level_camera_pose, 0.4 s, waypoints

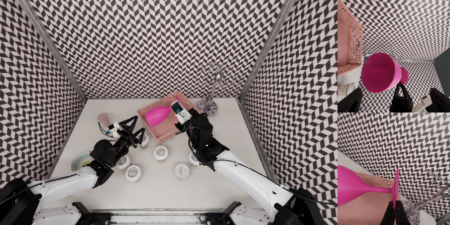R 52 495 430, -29 12 95, 81 -49 31, 4. L -138 545 383, 52 -10 85, -14 -99 -3, 92. Camera 793, -1 77 64, 100 1 0
R513624358471512595581451531004 L466636346552490585486401497092

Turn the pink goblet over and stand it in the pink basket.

R508619358475503597590463525000 L463633346544486588477403496093
